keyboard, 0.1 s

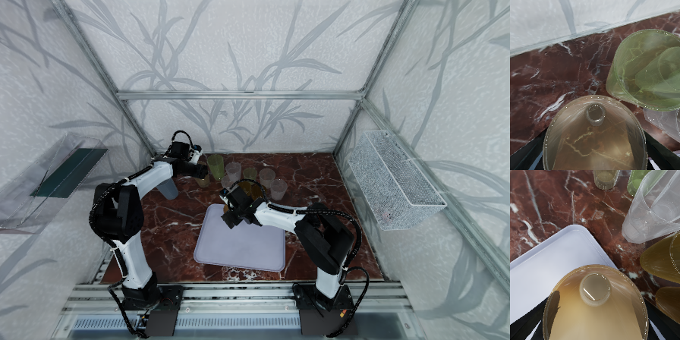R -95 729 359, -42 82 39, 67 -1 74, 94. L -282 685 563, 17 82 55, 96 0 -29, 82. Camera 799, 0 77 64, 100 0 0

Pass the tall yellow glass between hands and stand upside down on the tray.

R> d1 L> x14
